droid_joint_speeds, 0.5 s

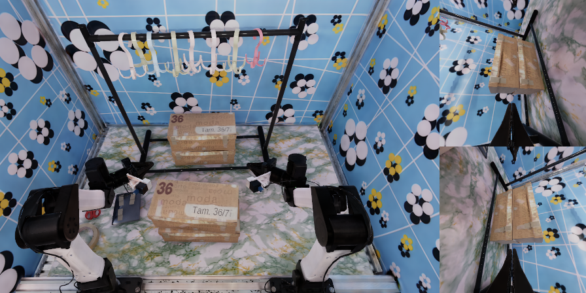R joints 2 97 37 41 -53 -88, 390 -162 148, 55 81 -20, 36 -1 93, 0. L joints 10 98 35 47 61 93, 392 222 154, 61 -78 -15, -25 -1 -97, 0. Camera -118 -51 879, 64 1 -77, 0 -100 -1

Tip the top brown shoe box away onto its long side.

[0.02, -0.52, -0.40, -0.29, 0.03, 0.04, 1.00, 0.13, -0.38, -0.35, -0.25, 0.18, 0.15, 1.00]
